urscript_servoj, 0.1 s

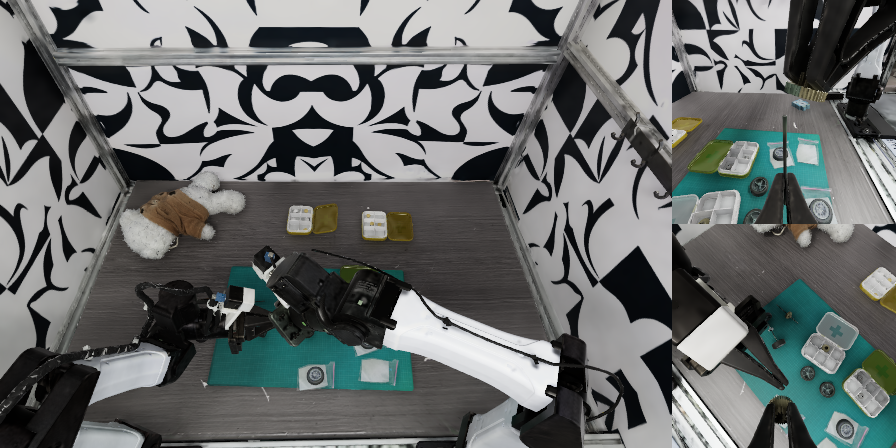R joints 64 86 86 -51 11 13, 207 38 256, 43 45 -78, 72 -69 0, 7. L joints -19 81 20 54 64 7, 221 59 176, 7 -99 -7, -100 -7 0, 1. Camera -109 -33 892, 62 -3 -79, -2 -100 2
servoj([1.1155, 1.5095, 1.4946, -0.8950, 0.1875, 0.2278]) # right
rq_move(235) # right
servoj([-0.3282, 1.4087, 0.3481, 0.9470, 1.1244, 0.1244]) # left
rq_move(253) # left

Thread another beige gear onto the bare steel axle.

servoj([1.1140, 1.5002, 1.4912, -0.8945, 0.1816, 0.2251]) # right
rq_move(255) # right
rq_move(255) # left
